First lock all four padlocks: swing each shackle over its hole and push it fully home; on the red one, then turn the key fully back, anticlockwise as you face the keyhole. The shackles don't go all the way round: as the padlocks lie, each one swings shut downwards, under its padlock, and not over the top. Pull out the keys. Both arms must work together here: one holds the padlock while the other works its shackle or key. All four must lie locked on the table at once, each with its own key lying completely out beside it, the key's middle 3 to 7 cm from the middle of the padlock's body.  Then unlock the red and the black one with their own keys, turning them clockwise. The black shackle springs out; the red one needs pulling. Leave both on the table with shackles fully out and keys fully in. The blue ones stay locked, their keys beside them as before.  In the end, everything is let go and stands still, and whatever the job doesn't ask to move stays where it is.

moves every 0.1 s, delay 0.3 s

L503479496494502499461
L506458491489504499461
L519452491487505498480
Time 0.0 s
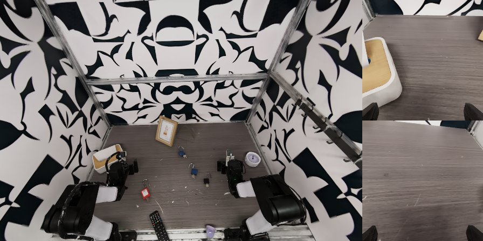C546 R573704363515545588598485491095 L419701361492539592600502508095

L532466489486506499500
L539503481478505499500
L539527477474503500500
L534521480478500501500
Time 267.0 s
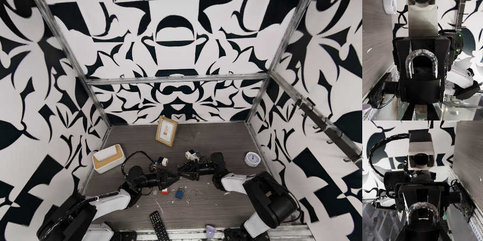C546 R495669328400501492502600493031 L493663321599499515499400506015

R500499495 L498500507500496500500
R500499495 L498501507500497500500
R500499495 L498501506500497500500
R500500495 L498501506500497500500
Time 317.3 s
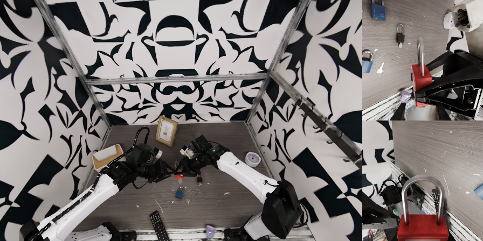C546 R495670326423563487562578510038 L488654326576560525559420511033

R499499512505502500490 L516515500490513499500
R499499511504502500490 L516510494491512497500
R499499511504502500490 L519508488492511497500
R499499509503501500490 L520509482492510496500
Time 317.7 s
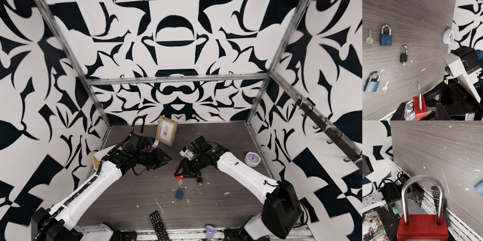C546 R495670325424563486562578511038 L485656340573562527562422511033

R499499506 L523508481493510496500
R499499504 L522510482492509496500
R499499502 L522511480491509497500
L521513479491508497500
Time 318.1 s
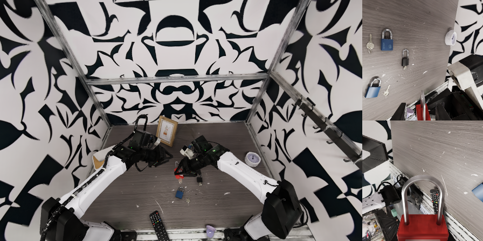C546 R495670327424563489562577512038 L486657343574562527562422511033

L520514479491508498500
L519515479491508498500
L517517478490508499500
L514517478489507499500
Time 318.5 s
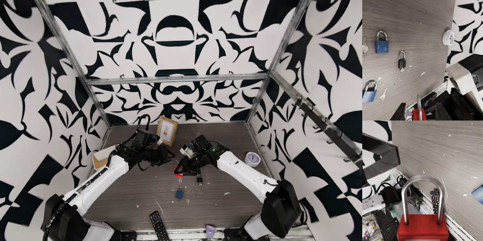C546 R495670328423563490562577513038 L489657343575561527561421509033

L512516477489507499500
L511516476489507500500
L511516476489508500500
L510516476489508500500
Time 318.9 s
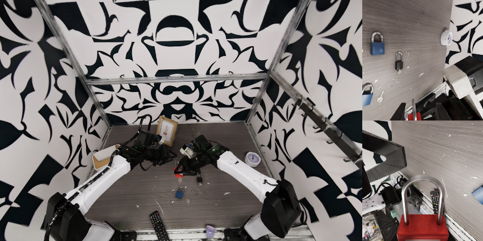C546 R495670328423563490562577513038 L491658344576560527560420508033

L508514477490507500500
L505510482491505499500
L503503488494503499500
L502500494497502499500
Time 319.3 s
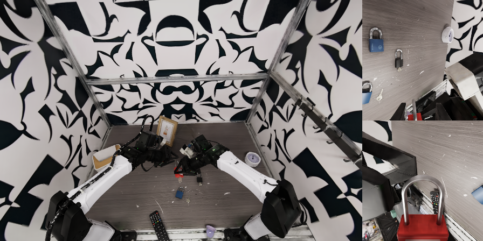C546 R495670328423563490562577513038 L492660342576561523561421509033

L501499497
hold
hold
hold
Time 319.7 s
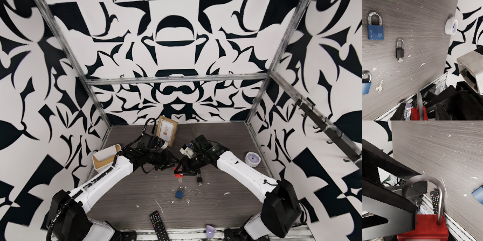C546 R495670328423563490562577513038 L493662338577562517560421512033

L500499502
L500499502
L500499502
L500498502
L500498502
L500498501
L500498502501500500466
L500498501501500500466
L500498501501500500487
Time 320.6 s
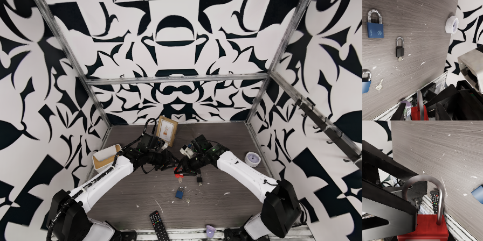C546 R495670328424564490562577513038 L493662338577562516560421512033

hold
hold
hold
L499499502
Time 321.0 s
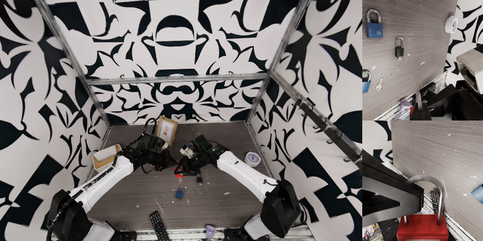C546 R495670328424564489562577513038 L494662338577561516560421512003

R500500499 L499499503
R500500498 L499500504
R500501496 L500500504
R500501495 L500500504
R501501494 L500500504
R501501492 L500500506
R501501491 L500500507
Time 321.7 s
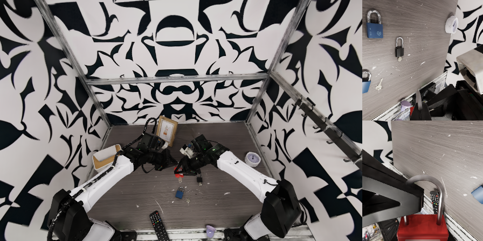C546 R495670328424564490562577513038 L494662338577562516561421512003

R502501490 L499500508
R502500489 L499499509
R502499488 L498498509
R503499487 L498498509
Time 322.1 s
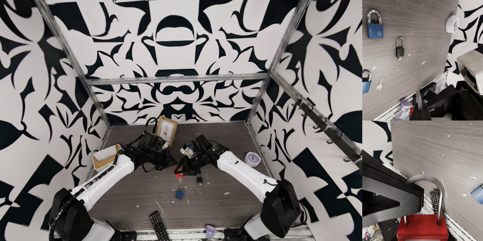C546 R495670328424564490563577512038 L494662339577562515561422512003

R502499487 L498498508
R502500487 L498499508
R501501488 L498500507
R501501488 L498500506
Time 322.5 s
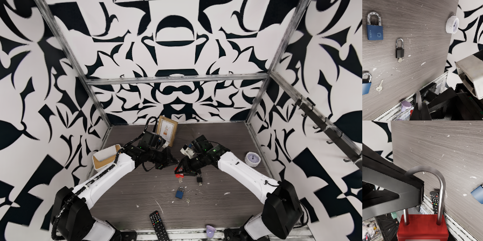C546 R495670327423563491562577512038 L494662340577562515561422512003

R501501489 L498500506
R501500489 L498499506
R501500491 L498499505
R501500494 L499499504
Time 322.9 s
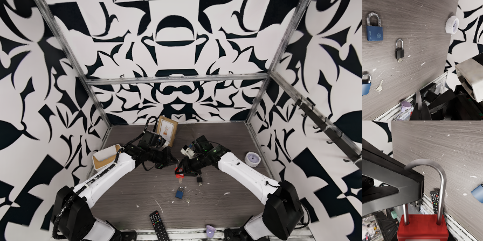C546 R496670327423563491562577512038 L494662340577562515561422512003

R501501495 L499500505
R501501496 L498500505
R501501496 L498500505
R501501496 L498500505
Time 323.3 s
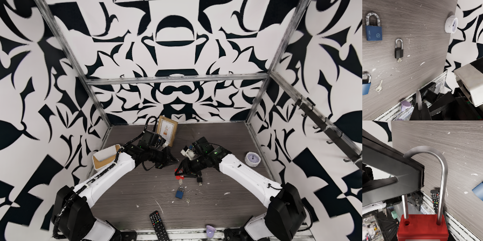C546 R496670325423563491562577512038 L494662340578562514560421511003

R501501496 L498500504
R501501496 L498500504
R501501496 L499500504
R501501496 L499500504
R501501496 L499500504
R501501496 L499500503
R501501496 L499500503
R500500496 L499500503
R500500496 L499500503
R500500497 L499500503
R500500496 L499500503
R500500496 L499500503
R500500496 L499500503
R500500496 L499500503
R500500496 L499500503501499500536
R500500496 L499500503501499500536
L501500500500500500523
R499497512501504502490 L507501487497504500500
